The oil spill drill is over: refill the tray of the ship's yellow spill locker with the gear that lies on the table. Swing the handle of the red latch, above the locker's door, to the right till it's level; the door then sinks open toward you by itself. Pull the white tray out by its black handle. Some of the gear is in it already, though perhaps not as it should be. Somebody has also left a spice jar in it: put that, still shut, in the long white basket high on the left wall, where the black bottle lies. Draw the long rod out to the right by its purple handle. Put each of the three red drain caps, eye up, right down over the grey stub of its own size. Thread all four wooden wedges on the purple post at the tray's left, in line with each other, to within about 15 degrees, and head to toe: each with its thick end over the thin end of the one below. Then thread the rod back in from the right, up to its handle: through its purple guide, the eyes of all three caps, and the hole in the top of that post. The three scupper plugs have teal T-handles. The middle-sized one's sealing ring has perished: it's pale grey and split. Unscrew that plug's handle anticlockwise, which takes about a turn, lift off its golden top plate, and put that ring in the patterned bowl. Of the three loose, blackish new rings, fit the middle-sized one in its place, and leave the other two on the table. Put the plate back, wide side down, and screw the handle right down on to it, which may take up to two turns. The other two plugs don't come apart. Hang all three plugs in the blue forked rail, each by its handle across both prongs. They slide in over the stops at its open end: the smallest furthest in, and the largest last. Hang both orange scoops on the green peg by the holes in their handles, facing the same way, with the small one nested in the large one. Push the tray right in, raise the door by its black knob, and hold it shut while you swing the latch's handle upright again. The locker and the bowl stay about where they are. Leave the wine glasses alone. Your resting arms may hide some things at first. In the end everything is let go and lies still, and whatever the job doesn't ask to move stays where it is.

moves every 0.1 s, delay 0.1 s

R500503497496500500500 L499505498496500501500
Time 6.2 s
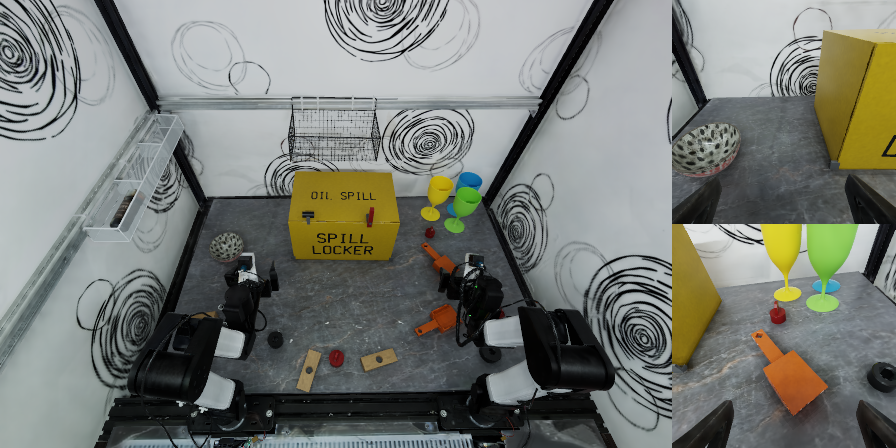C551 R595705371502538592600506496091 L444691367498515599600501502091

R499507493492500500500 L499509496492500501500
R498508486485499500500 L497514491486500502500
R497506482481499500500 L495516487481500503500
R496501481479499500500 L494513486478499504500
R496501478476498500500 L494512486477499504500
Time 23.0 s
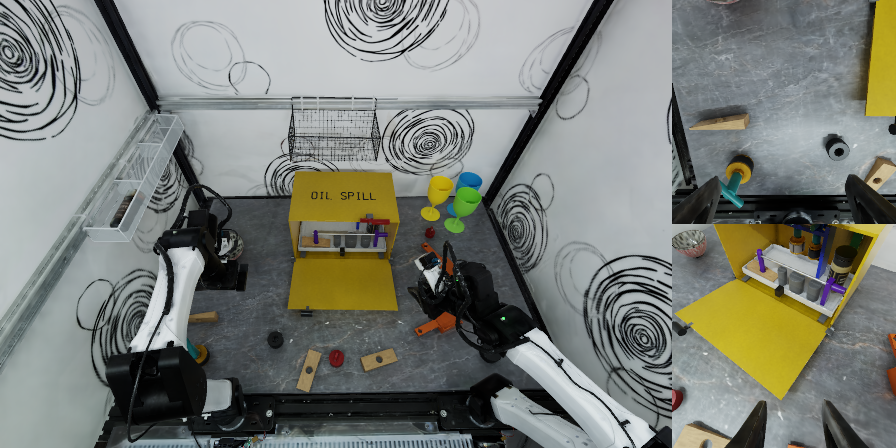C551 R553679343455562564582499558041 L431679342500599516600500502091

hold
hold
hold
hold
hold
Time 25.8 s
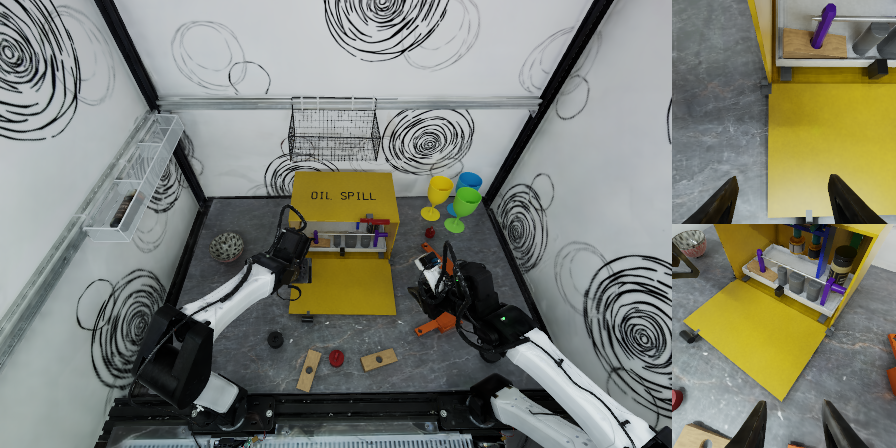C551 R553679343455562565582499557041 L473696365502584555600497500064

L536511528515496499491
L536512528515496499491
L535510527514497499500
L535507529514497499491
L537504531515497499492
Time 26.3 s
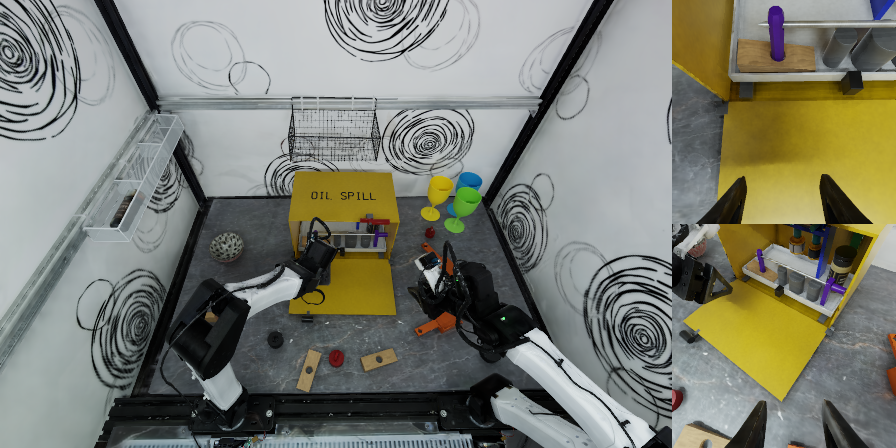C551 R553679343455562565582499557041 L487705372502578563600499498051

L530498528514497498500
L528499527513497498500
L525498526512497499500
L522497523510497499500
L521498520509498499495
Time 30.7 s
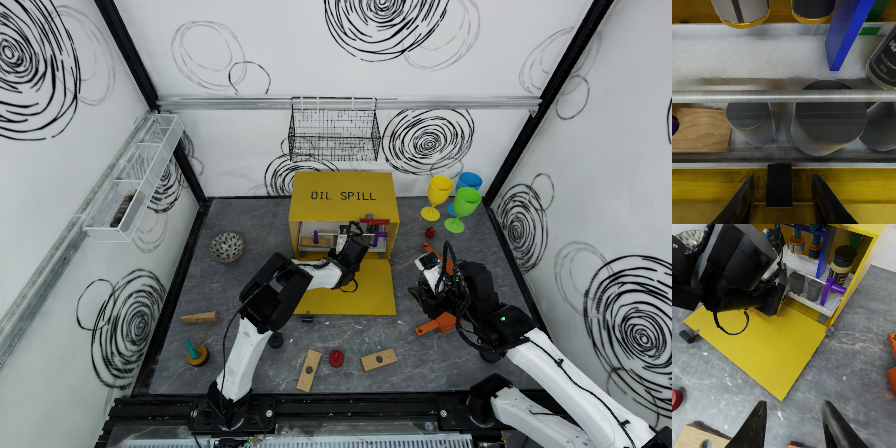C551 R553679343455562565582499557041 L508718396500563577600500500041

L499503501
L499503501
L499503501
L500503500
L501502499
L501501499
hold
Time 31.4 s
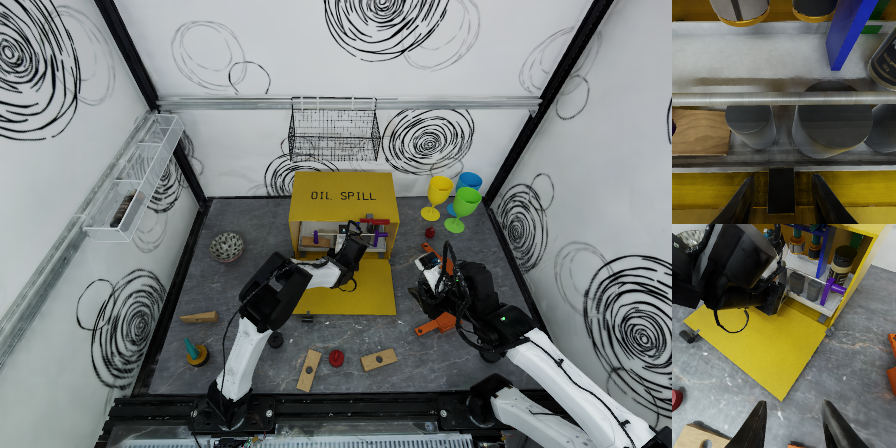C551 R553679343455562565582499557041 L508719396501564577600500499041

hold
L500500500500500500466
L500500499500500500466
L500500499500500500485
L502500499500500500491
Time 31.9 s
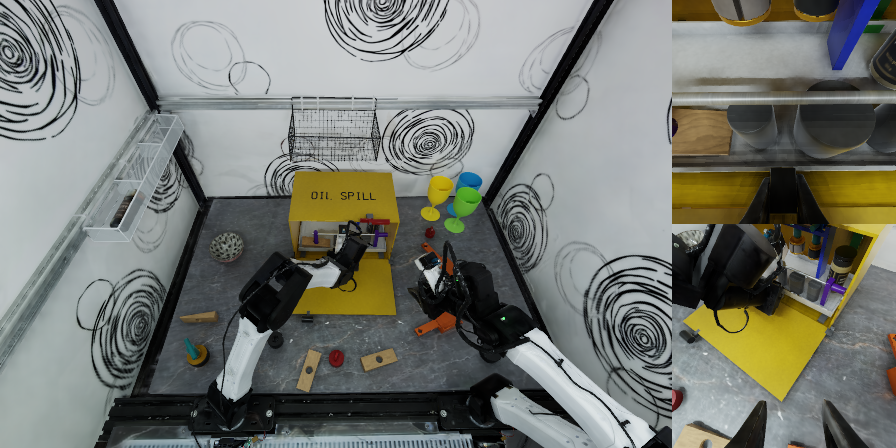C551 R553679343455562565582499557042 L508719396500564577600500500017

L501500499500500500491
L501500500500500500491
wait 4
L500500495
L500499489501500499490
L499499475501499498490
L498500461
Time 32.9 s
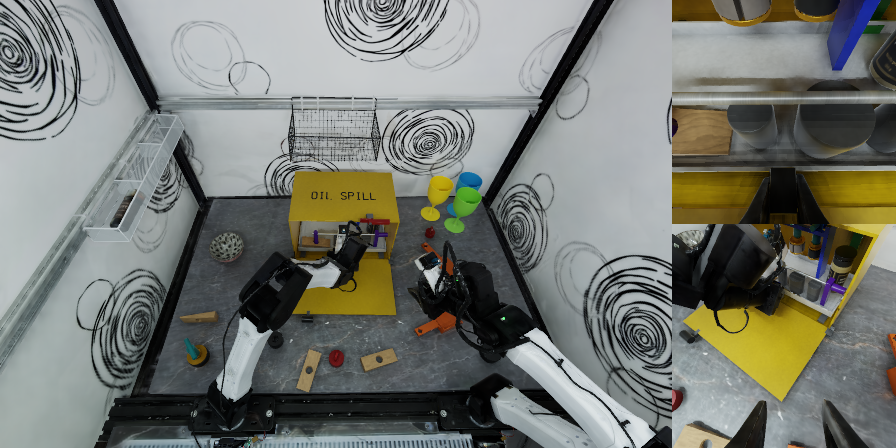C551 R553679343455562565582499557042 L508719396500563577600500500017

L498501449
L497501446498499499490
L497501460
L497501460
L496502456498498500490
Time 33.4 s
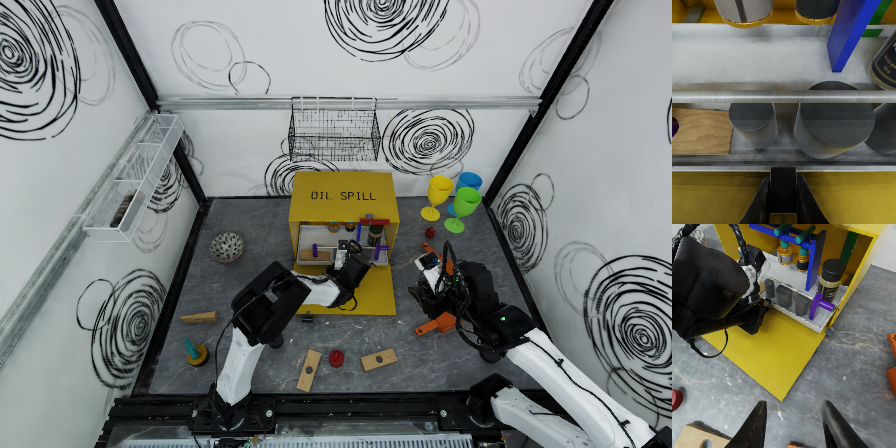C551 R553679343455562565582499557042 L508719382500562578600499500017

L496502460
L495502457497498500490
L495502454497498500490
L495502459497499500490
L494502456497499500490
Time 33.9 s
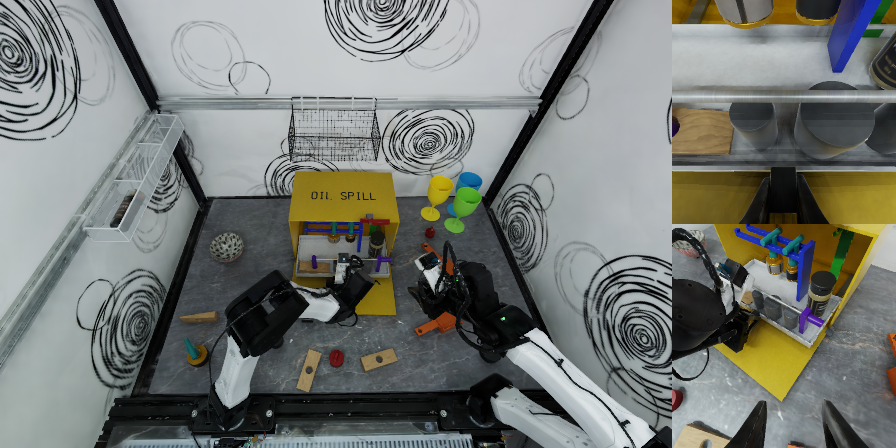C551 R553679343455562565582499557042 L508719369500562578600500501017

L494502457497499500490
L494502461497499500490
L494502463496499500490
L494502467496499500490
L494502468496500500490
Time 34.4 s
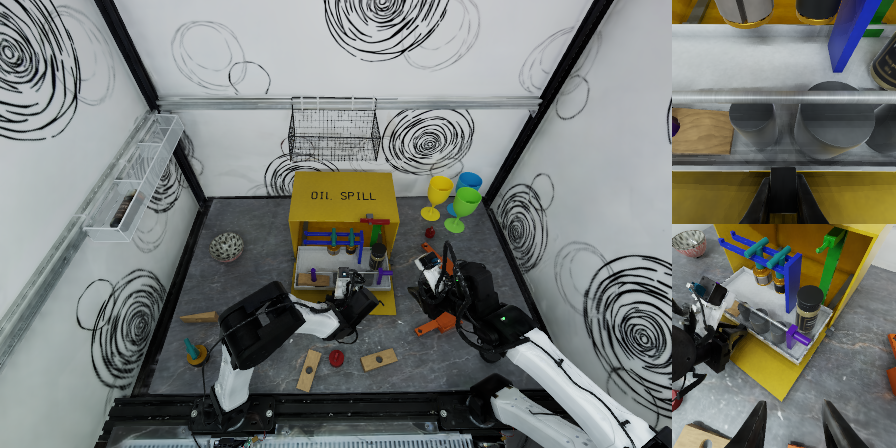C551 R553679343455562565582499557042 L508719359499562578600500501017

L494502474497500500490
L494502476497500500490
L495502478497500500490
L495502478497500500490
L495502478497500500490
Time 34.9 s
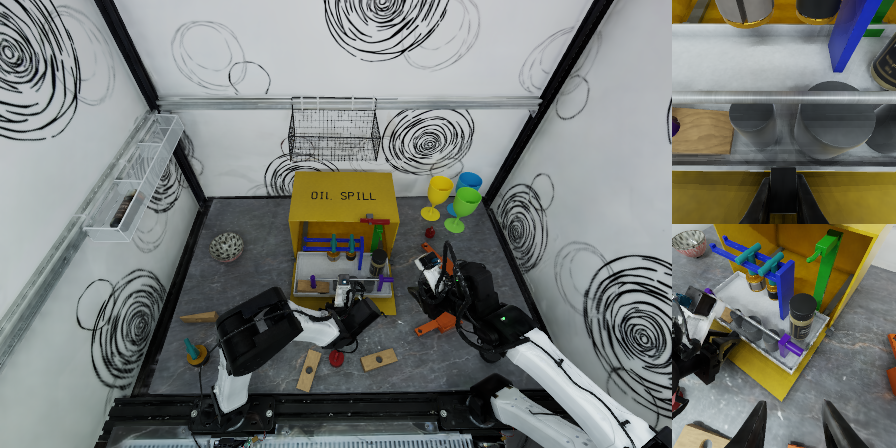C551 R553679343455562565582499557042 L508719353499562578600500501017

L495502479497501500490
L496501479497501500490
L497501480497502500490
L497501483497502500490
L497501485497502500490
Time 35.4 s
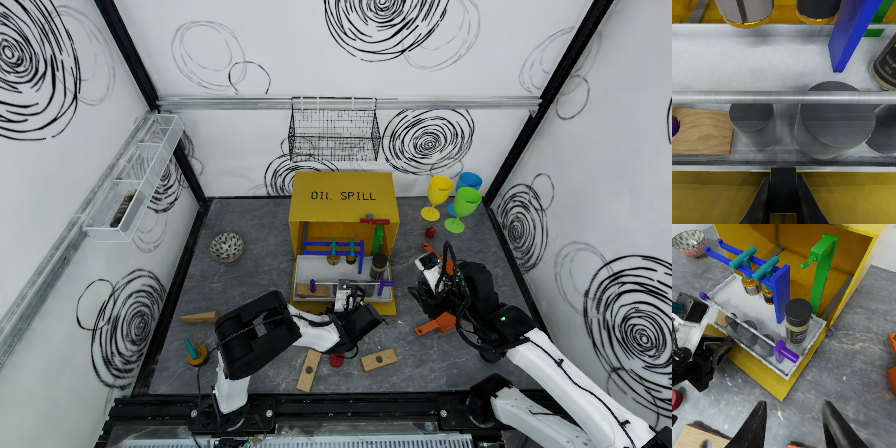C551 R553679343455562565582499557042 L508719349499562578600500501017

L497501487497502500490
L497501487497502500490
L497501487497502500490
L497501487497502500490
L497501489497502500490
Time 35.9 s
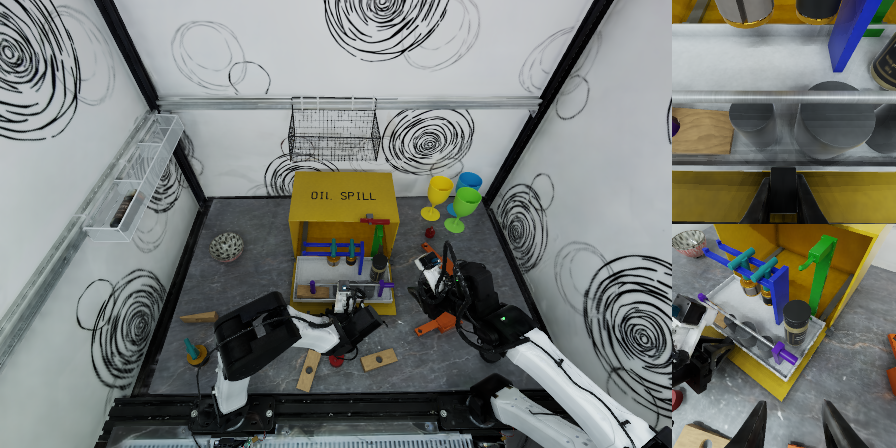C551 R553679343455562565582499557042 L508719348499562578600500501017

L497500494
L497500498
L498500498
L498500498
L498500498
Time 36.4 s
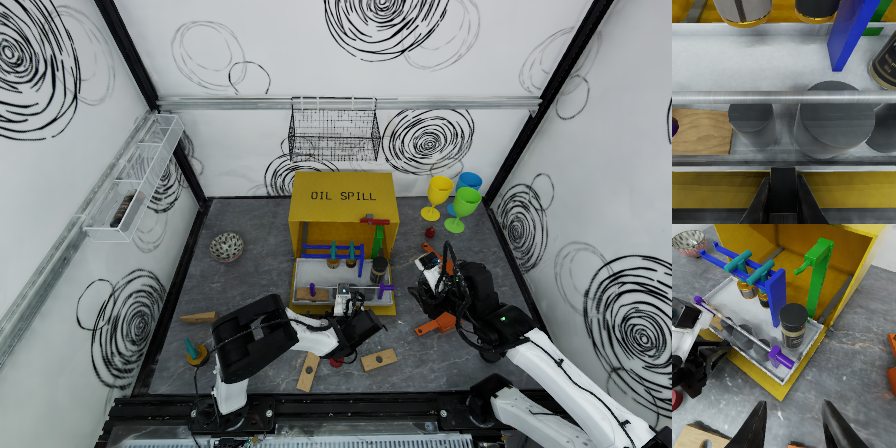C551 R553679344455562565582499557042 L507719346500563578600500500017

L498500498498500501520
L498500498498500501520
L497500499499500501515
L496499504
L495499506503498501500
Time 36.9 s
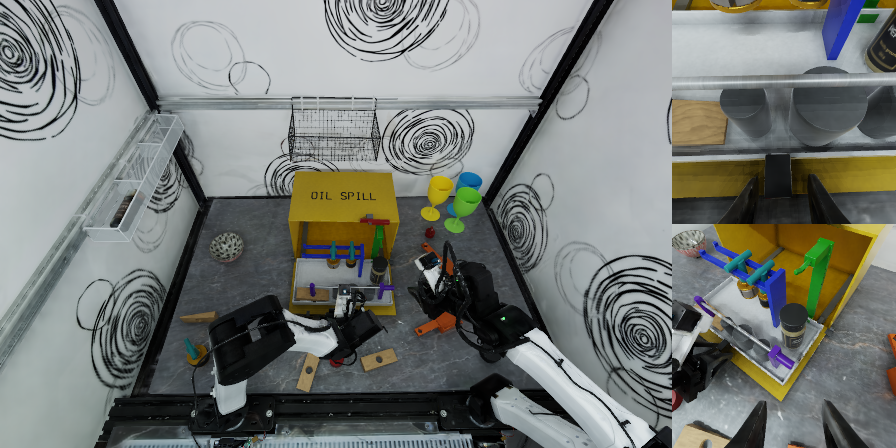C551 R553679344455562565582499557042 L508719344503566575600499497035

L497498506503498501500
L496493503502498502500
L495488500502498503500
L493473495502500504500
L494458492502502503500
L493445489504510502500
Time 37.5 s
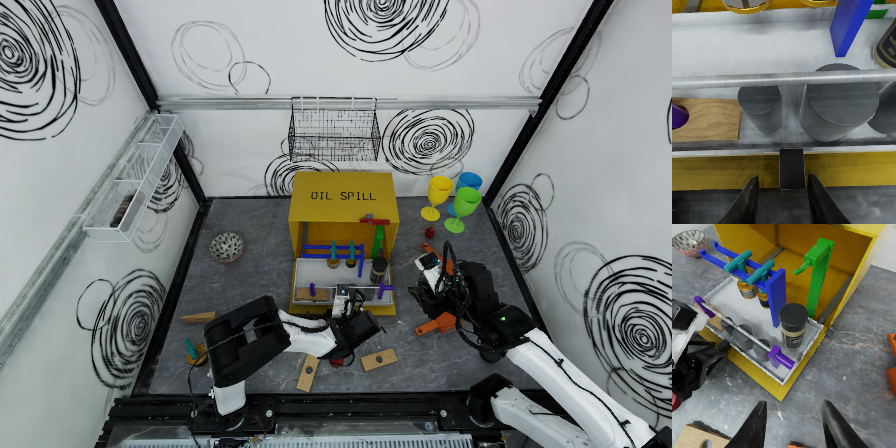C551 R553679344455562565582499557042 L506717343500567574600502497035

L490441487505518502500
L483450488505524503500
L477463489503528505500
L473476496501528506510
L472482501500527504510
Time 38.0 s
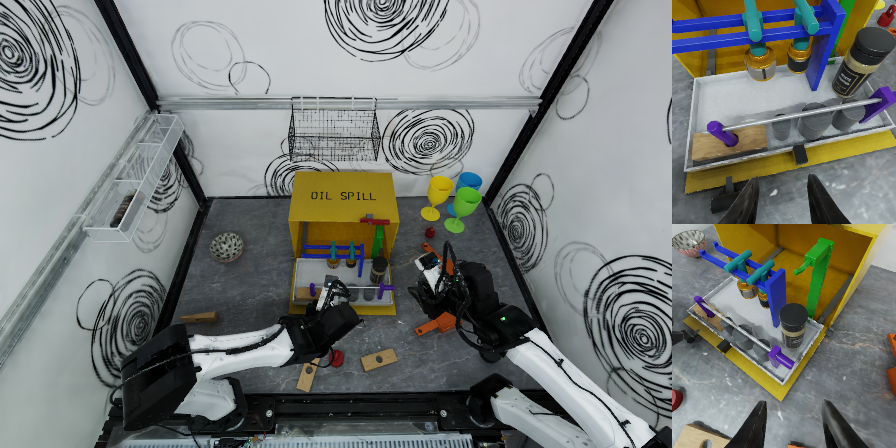C551 R553679344455562565582499557042 L500695339517561577598499480035

L478486502500526503505
L479489502500525502507
L480489502500525502506
L486492500500522501500
L488490500501522501505
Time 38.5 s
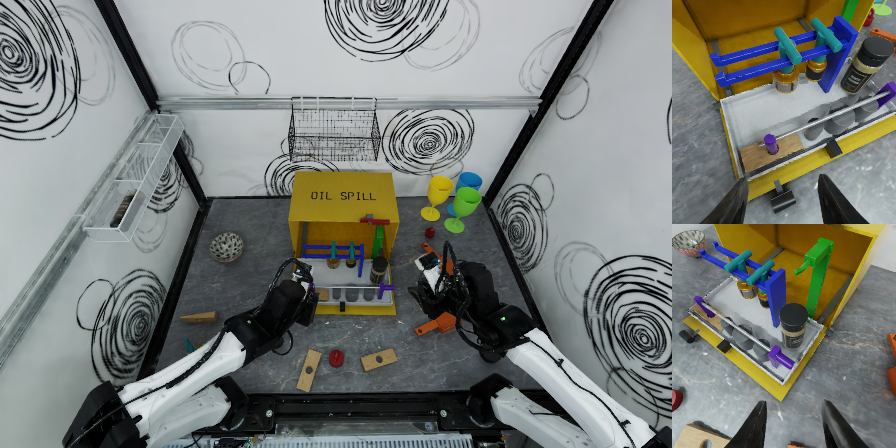C551 R553679344455562565582499557042 L482687343532560573592500460050

L489491500501521500505
L492492500501517500500
L495489500502516499500
L500487500502515498500
L497484504503513497500
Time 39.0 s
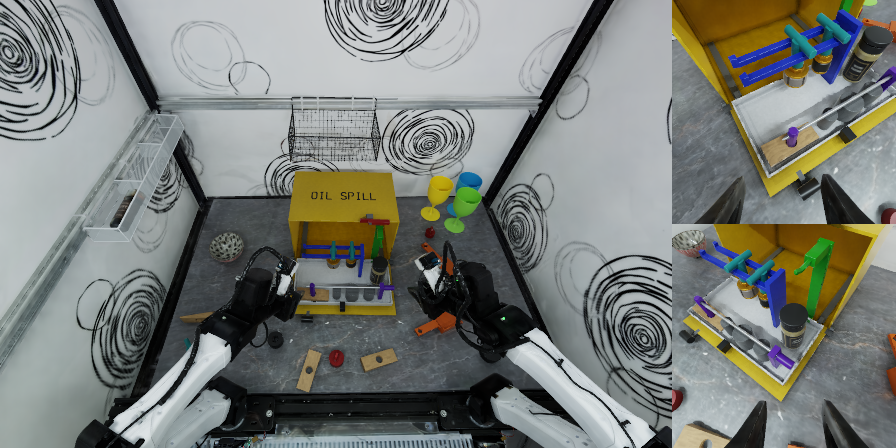C551 R553679344455562565582499557042 L473686344541562567586500448055

L501481505504511497500
L503480506505509497505
L504481506505507498505
L502483507505505498500
L500483508505504498500
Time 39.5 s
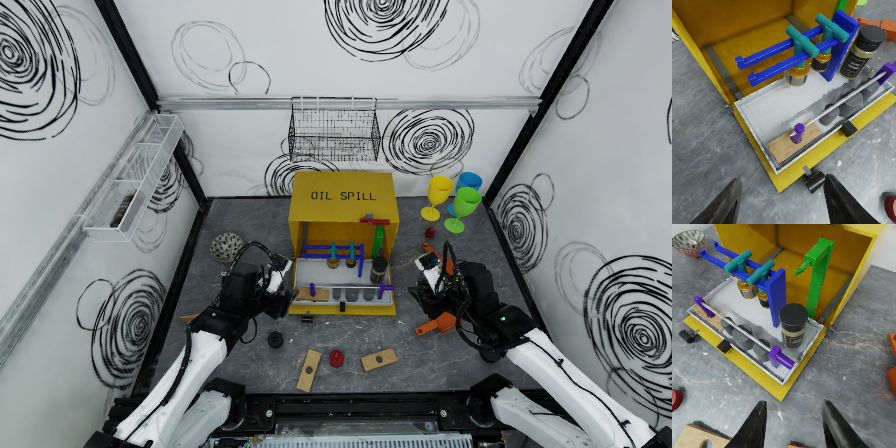C551 R553679344455562565582499557042 L470684345545561565583499444059

L500483509505504498500
L500483509504504498500
L502484509504503498500
L504485508504503498500
L505486506504503498500
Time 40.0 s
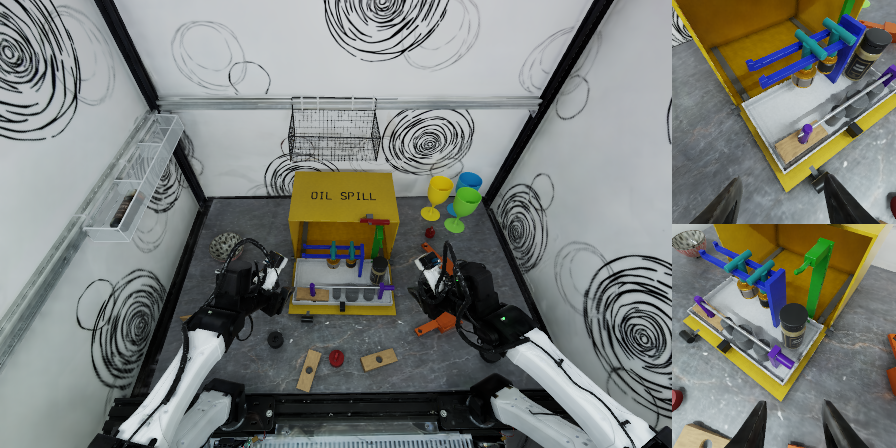C551 R553679344455562565582499557042 L467683346545561566583499444059

L505486506504503498500
L505486506504503498500
L505486506504503498500
L505486506504503498500
L504488505504503498500
L503491504503502499500
L502495503
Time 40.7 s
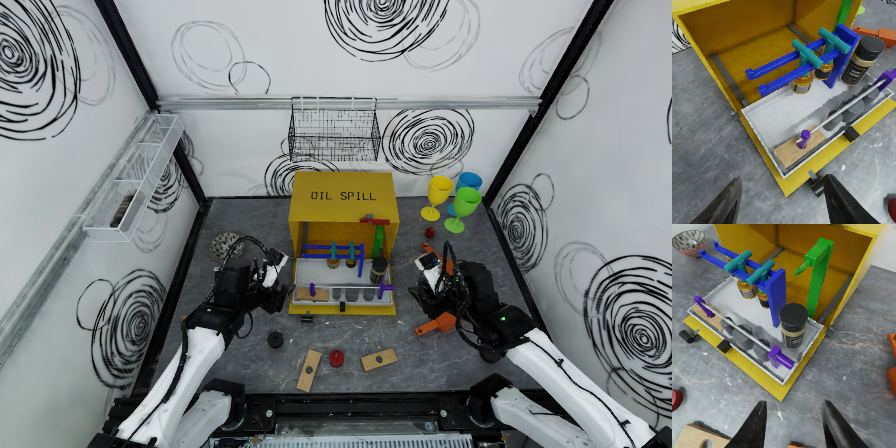C551 R553679344455562565582499557042 L468681347546559566582499443059

L502496503
L501497502
L501498501
hold
hold
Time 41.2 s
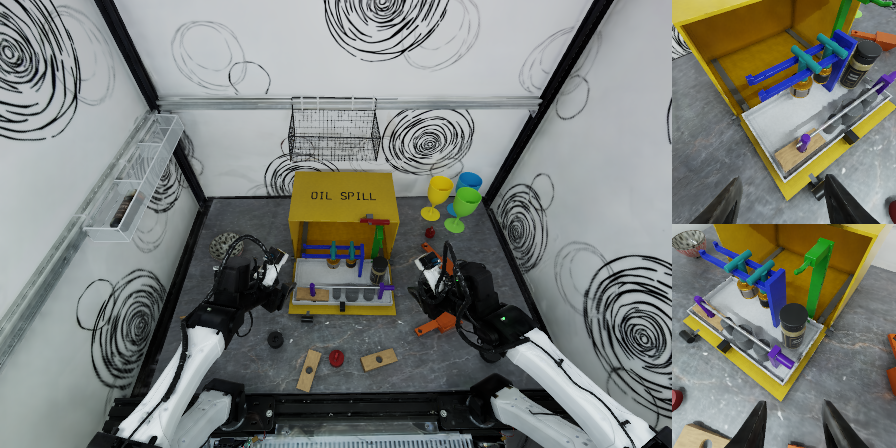C551 R553679344455562565582499557042 L468680348547558566582500442059

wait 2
R498502500499497498500 L492502495495499502500
R497504501498493496500 L484504489491497503500
R495509502496486493500 L473505480484495506500
R492510502495480491500 L466509471478494508500
R491508499496482492500 L475511472480497506500
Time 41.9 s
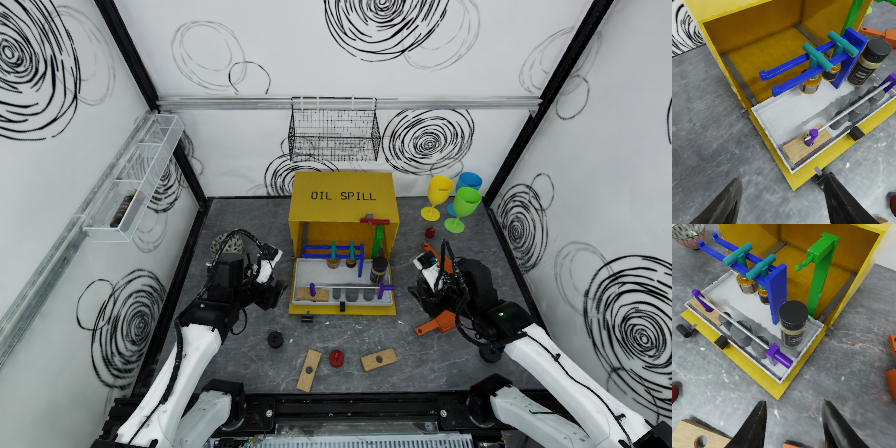C551 R554680344455564563580498560042 L464678348544561566584500445059

R490509497496480492500 L474509471480497506500
R491509497495479491500 L470509471479496506500
R493508499495481492500 L471505475481495506500
R493512499494479491500 L471501477483495506500
R493514498493477490500 L471501477482494506500
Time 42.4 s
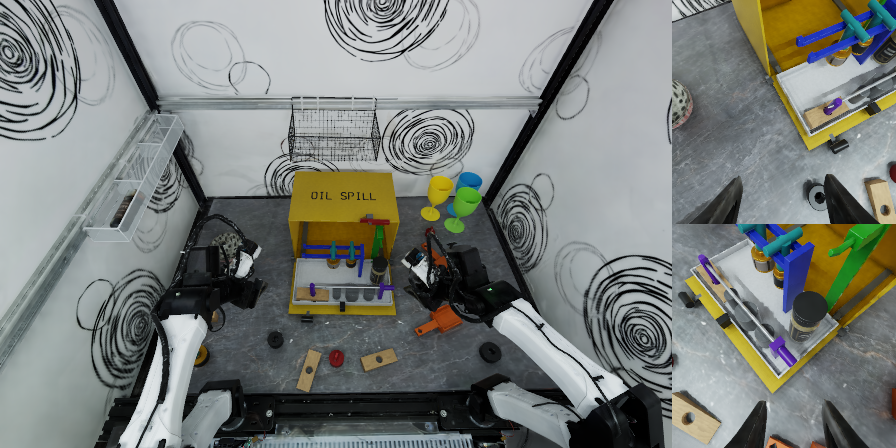C551 R551684347452574548565493576042 L450674343531575559589498455059

R492515500491475489500 L468501478483493506500
R492515500490474488500 L469501479483493506500
R493516498490473488496 L474503479484494505500
R494516497490473488500 L477504480485495504500
R494516495490475489500 L482504483488496503500
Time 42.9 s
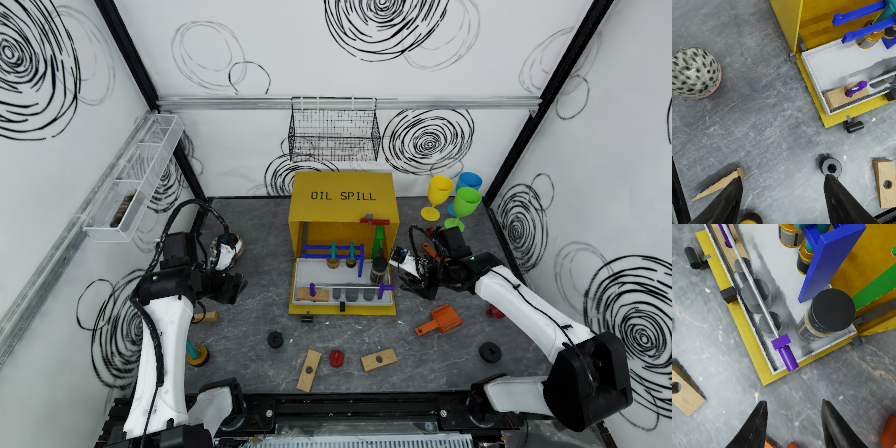C551 R549689352455584529541491591040 L438669341520583552593500464059

R494515495490476490500 L486504486490496502500
R495513494490479491500 L493505488492498501500
R496512494490481491500 L497507489493499501500
R498510491492486494500 L499508489493499500500
R498510489492487494500 L500508489494499500500
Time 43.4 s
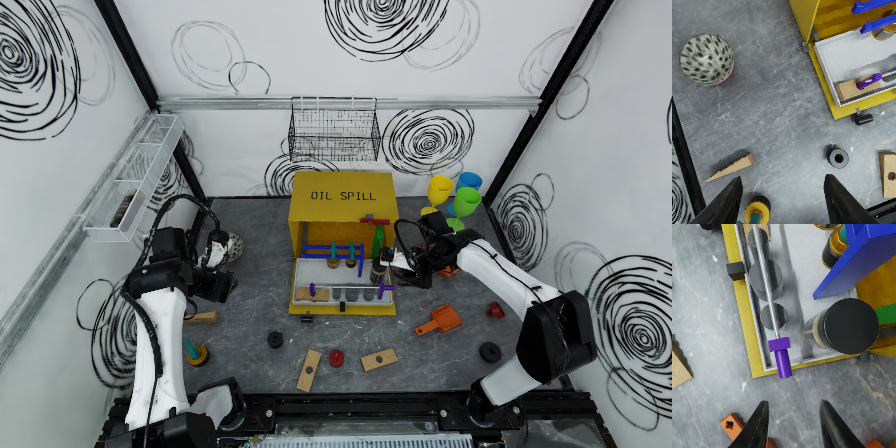C551 R547693357460591514518493598038 L433668340516586549594501467059

R498510489492488494500 L500507490494499500500
R497509491493490495500 L500507490494499500500
R497510491493491495500 L500507492495499500500
R498509491492491495500 L501505494497500499500
R497508493493492496500 L501503497
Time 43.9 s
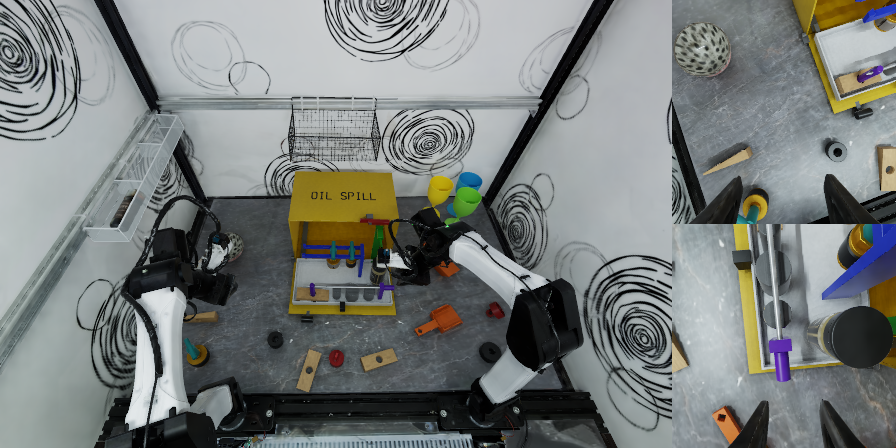C551 R546694357463593508508495600038 L433669338516588546595500468059

R496508494493493496500 L501503498
R498507490494495497500 L501502499
R498506489494496498500
R499505488494497498500
R499505488494497498500
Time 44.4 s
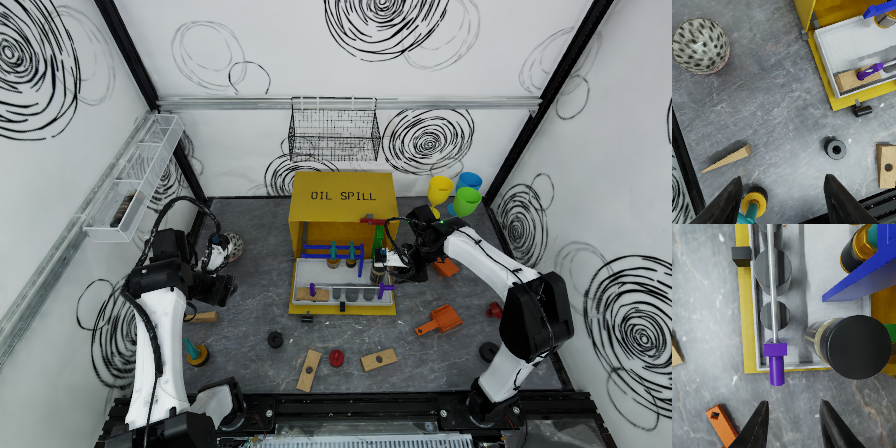C551 R546695359465594506504495600038 L433669337516588545595499468059

R499505488494497498500
R499505489494497499500
R499505491495498499500
R500503493496499499500
R499501496
R499500498
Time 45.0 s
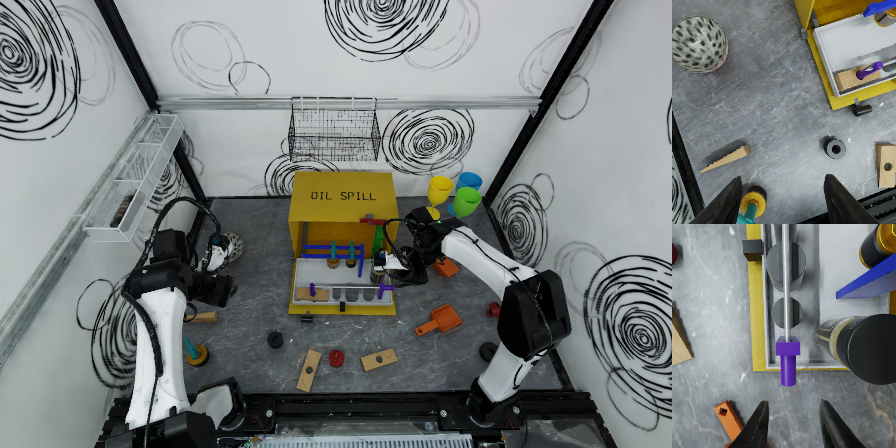C551 R546696356467594501502499600038 L433670337516588544595499468059

hold
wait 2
R497504501501500501500
R495508503
R492515504501500502500
R490520503
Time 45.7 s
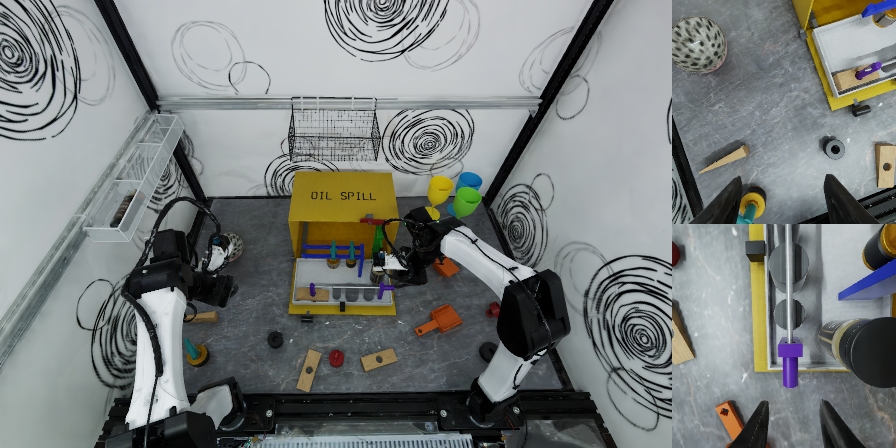C551 R545697357467594501501499600038 L434670337517588544595498468059

R491522502501501502500
R492519500
R494516500
R495514501
R496514500
